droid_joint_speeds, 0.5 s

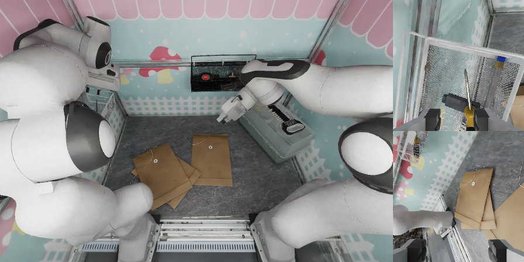R joints 33 -11 -21 -136 48 102 -5, 378 -80 339, -37 71 -60, 50 -40 -77, 61. L joints 26 -12 -14 -116 26 100 39, 458 489 451, -16 44 -88, 19 -86 -47, 31. Camera -127 37 887, 63 0 -78, 0 -100 -1

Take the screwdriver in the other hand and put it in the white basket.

[0.00, 0.00, 0.00, 0.00, 0.00, 0.00, 0.00, 0.20, -0.03, -0.32, 0.02, -0.08, -0.08, -0.21, 0.10, 0.61]
